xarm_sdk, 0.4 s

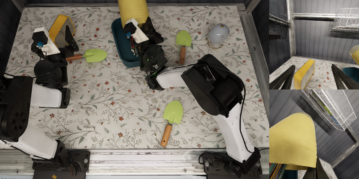R 501 0 172, 98 -1 20, -14 -75 64, 4. L 419 332 202, 97 19 18, 17 -98 8, 93. Camera 0 37 726, 37 1 -93, 2 -100 -1
right.set_servo_cartesian([501.4, 0.1, 172.3, 72.8, -47.6, 102.6])
right.set_gripper_position(39)
left.set_servo_cartesian([419.5, 332.2, 201.8, 23.6, -78.7, 166.9])
left.set_gripper_position(850)

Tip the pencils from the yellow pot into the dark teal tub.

right.set_servo_cartesian([490.2, 0.9, 164.4, 60.2, -62.0, 124.1])
right.set_gripper_position(0)
